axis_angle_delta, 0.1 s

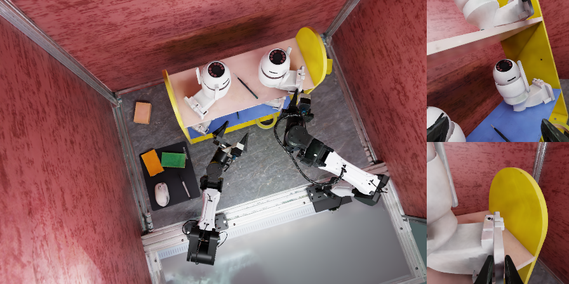R 391 -150 453, 89 -46 -3, -46 -89 6, 10. L 355 70 305, 68 -72 15, -62 -68 -40, 91. Camera 186 209 1328, 14 -4 -99, -29 -96 0

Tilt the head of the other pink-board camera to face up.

right position: -0.3 -0.4 1.9; rotation: 0.48 -0.81 -0.34 2.9; gripper: 0.0
left position: 0.0 0.0 0.0; rotation: 0.13 -0.96 -0.26 0.1; gripper: 9.1
